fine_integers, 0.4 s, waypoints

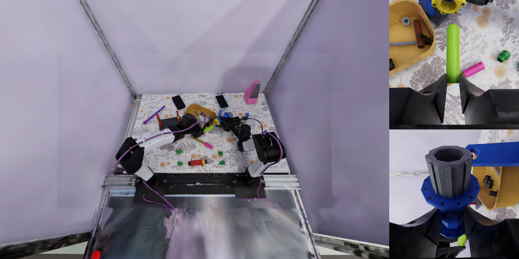R 374 -151 160, 88 48 -3, -2 -2 -100, 34. L 288 -20 148, 41 -71 -57, -86 -51 1, 21. Camera -174 11 958, 51 2 -86, 1 -100 -2
37442,-15116,16050,-14328,8409,-8255,3368,28768,-1990,14822,21105,-12007,11030,2145

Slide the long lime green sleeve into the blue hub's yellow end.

37407,-15101,15964,-14395,8366,-8228,0,30075,-2795,17059,20748,-11768,11797,0
